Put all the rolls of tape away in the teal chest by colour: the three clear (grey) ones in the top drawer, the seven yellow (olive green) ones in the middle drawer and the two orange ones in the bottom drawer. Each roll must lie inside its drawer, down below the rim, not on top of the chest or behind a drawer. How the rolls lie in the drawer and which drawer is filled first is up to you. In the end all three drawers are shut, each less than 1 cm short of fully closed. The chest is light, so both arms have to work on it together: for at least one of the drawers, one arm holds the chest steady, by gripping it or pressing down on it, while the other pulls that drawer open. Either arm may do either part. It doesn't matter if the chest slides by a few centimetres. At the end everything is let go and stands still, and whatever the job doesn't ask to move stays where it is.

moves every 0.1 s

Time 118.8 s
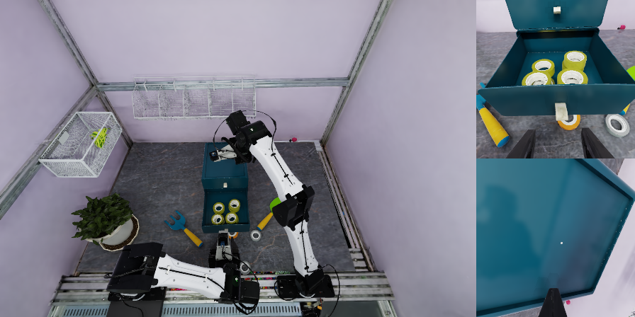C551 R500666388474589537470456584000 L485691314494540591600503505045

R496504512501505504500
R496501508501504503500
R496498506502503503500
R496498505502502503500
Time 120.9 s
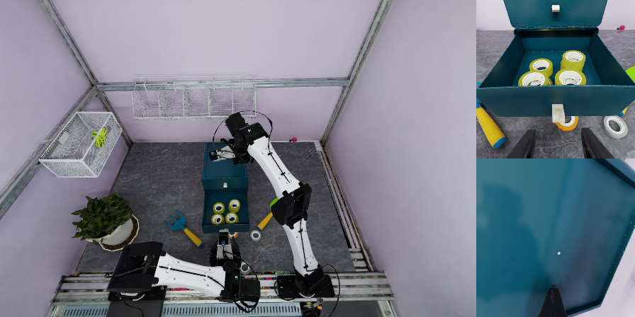C551 R499671390475590536473457586000 L486692316494541591600502506045

R500498501504500502500 L498509532499501500500
R500500500500500500500 L500500500500500500500
R500500500500500500500 L500500500500500500500
L501500495
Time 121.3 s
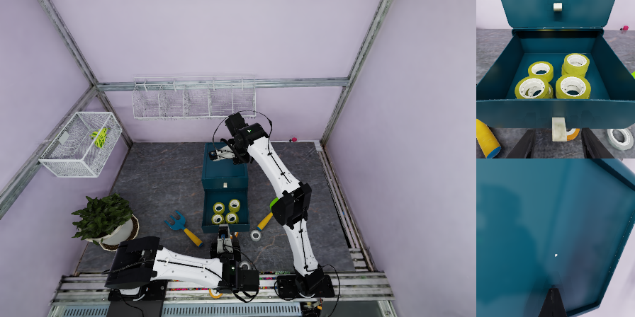C551 R499671391474589537474456586000 L486693320494541591600501507045

L494506502500499503500
R501500498 L493506504500499503500
L493506503500499503500
L494506502500499504500
R501502499 L493509509500500504500
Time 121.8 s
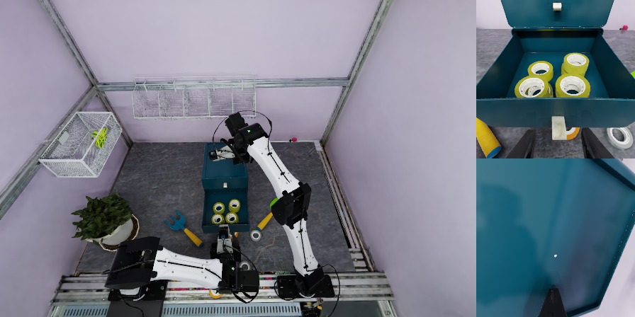C551 R498671391474589537474456586000 L485693320494541591600501506045

R501504499 L492510515501502505500
R501506499 L494508529501502504500
R501508499 L501499538
R501508499 L508491530501502496500
